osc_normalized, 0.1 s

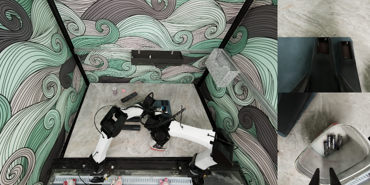R 144 -72 97, 3 0 -100, -77 -64 -3, 18. L 328 -114 64, -2 -73 -68, -100 2 1, 45. Camera -119 64 901, 64 -1 -77, 1 -100 2

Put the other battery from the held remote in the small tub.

[-0.014, -0.024, 0.038, -0.005, 0.004, -0.008, 0.63, 0.002, -0.001, -0.019, 0.000, 0.000, 0.000, 0.15]
